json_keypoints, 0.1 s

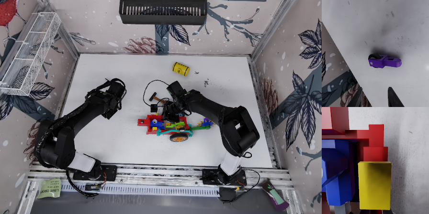R 266 -11 67, -5 53 -84, 100 10 0, 12. L 295 299 95, 31 51 -81, -48 -65 -59, 34. Camera -100 -22 908, 45 3 -89, 4 -100 -1
{"right": {"points": [272.6, -75.5, 168.3, 250.4, -12.9, 67.1, 282.1, -9.8, 67.1]}, "left": {"points": [258.1, 238.3, 192.1, 282.1, 281.4, 79.4, 308.0, 316.4, 111.2]}}

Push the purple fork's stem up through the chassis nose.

{"right": {"points": [272.6, -75.5, 168.3, 256.3, -12.3, 67.1, 276.2, -10.3, 67.1]}, "left": {"points": [263.2, 241.3, 196.6, 281.7, 284.3, 82.8, 318.0, 312.1, 112.2]}}
